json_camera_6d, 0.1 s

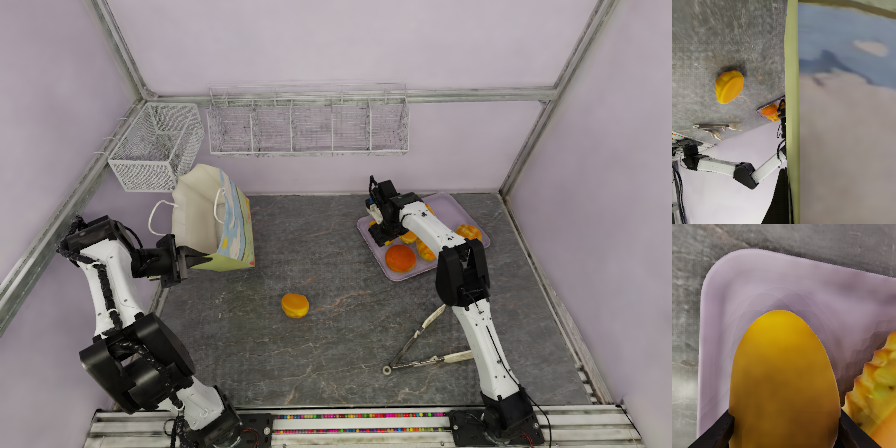R 160 41 1079, -3 36 93, 86 -47 20, 60. L -299 79 752, 65 2 76, -25 -94 24, 2. Camera 881, 0 -64 -77
{"right": {"position": [0.160, 0.041, 1.079], "rotation": [-0.509, -0.808, 0.295, 0.860, -0.467, 0.205], "gripper": 0.060}, "left": {"position": [-0.299, 0.079, 0.752], "rotation": [-0.718, 0.344, 0.605, -0.250, -0.939, 0.237], "gripper": 0.002}}

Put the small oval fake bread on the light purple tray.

{"right": {"position": [0.149, 0.022, 1.081], "rotation": [-0.485, -0.850, 0.206, 0.869, -0.443, 0.220], "gripper": 0.036}, "left": {"position": [-0.299, 0.079, 0.752], "rotation": [-0.719, 0.343, 0.605, -0.250, -0.939, 0.236], "gripper": 0.000}}
